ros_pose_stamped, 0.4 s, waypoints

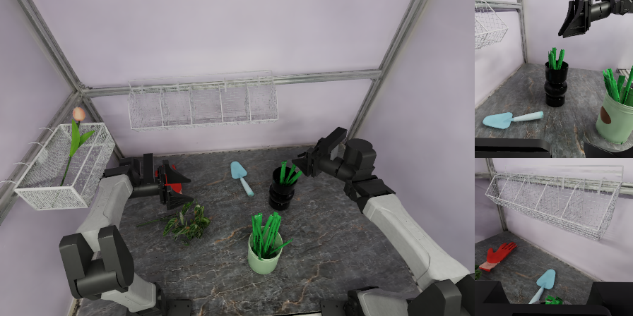R 387 -144 289, 71 67 -20, 69 -73 1, 29. L 317 217 221, 26 -95 -18, -96 -27 2, 74. Camera -96 43 858, 66 1 -75, 0 -100 -2
right_pose: {position: {x: 0.3873, y: -0.1441, z: 0.2892}, orientation: {x: -0.718, y: -0.289, z: -0.590, w: 0.230}}
right_gripper: {position: 0.0288}
left_pose: {position: {x: 0.3170, y: 0.2168, z: 0.2214}, orientation: {x: 0.613, y: -0.460, z: 0.507, w: 0.394}}
left_gripper: {position: 0.0740}

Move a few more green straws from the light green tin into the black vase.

right_pose: {position: {x: 0.3249, y: -0.1481, z: 0.3006}, orientation: {x: -0.713, y: -0.309, z: -0.544, w: 0.315}}
right_gripper: {position: 0.0282}
left_pose: {position: {x: 0.3170, y: 0.2167, z: 0.2215}, orientation: {x: 0.613, y: -0.460, z: 0.507, w: 0.393}}
left_gripper: {position: 0.0737}
